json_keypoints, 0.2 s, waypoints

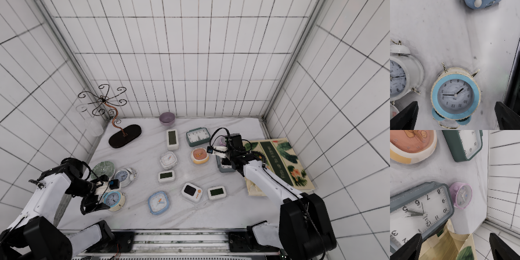R 380 -231 136, 71 -1 -71, 70 -15 70, 82. L 160 327 93, 6 -34 -94, -98 -20 1, 91. Camera -54 -59 800, 65 0 -76, 0 -100 0
{"right": {"points": [295.6, -230.5, 220.5, 344.8, -223.6, 100.0, 416.0, -238.9, 171.3]}, "left": {"points": [152.8, 368.2, 205.4, 105.4, 315.9, 93.5, 214.2, 338.6, 92.0]}}

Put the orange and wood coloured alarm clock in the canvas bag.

{"right": {"points": [320.7, -231.6, 223.1, 337.0, -203.2, 95.7, 429.0, -212.0, 151.1]}, "left": {"points": [152.7, 368.2, 205.3, 104.5, 315.7, 93.6, 214.8, 338.5, 92.1]}}
